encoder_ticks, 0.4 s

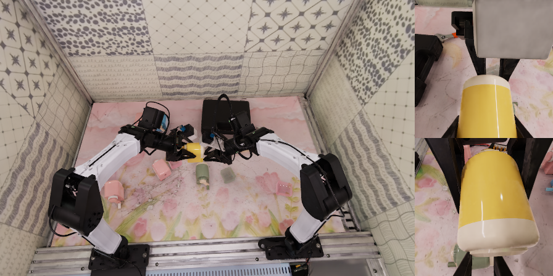R joints 27 98 69 -28 -46 -48, 305 -13 160, 0 81 -58, 100 -2 -3, 23. L joints -23 97 74 -37 48 52, 315 42 192, 2 -82 -57, -100 -3 2, 47. Camera -100 9 906, 55 -3 -84, -5 -100 0
2355,3165,2830,1731,1521,1506,23,1791,3146,2885,1623,2590,2643,47

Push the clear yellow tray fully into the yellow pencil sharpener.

2282,3139,2814,1648,1500,1404,22,1786,3148,2883,1630,2615,2645,29
